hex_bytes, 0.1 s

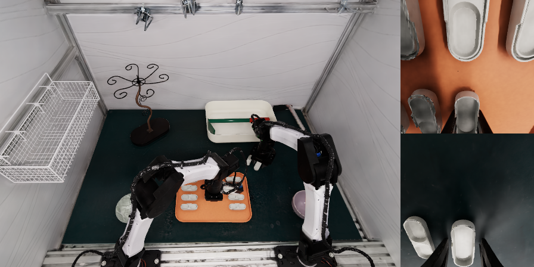R 281 849 536, 0 100 -2, 85 -1 -53, 38. L 58 844 372, 0 100 -1, 0 -1 -100, 23. Camera 865, 1 76 65, 100 -1 0

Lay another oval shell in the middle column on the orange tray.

8087FB7FB80480E7FA9B4800800800800800800C9C
